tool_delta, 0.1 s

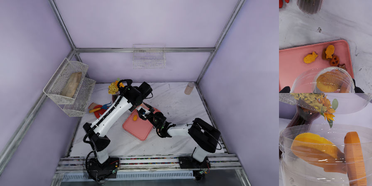R 9 711 449, -63 2 77, 66 -52 55, 63. L -44 617 423, -15 85 51, 67 -29 69, 66. Camera 899, 0 78 63, 100 0 0

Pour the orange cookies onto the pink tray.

R504502500500501500488 L503502503499504502484
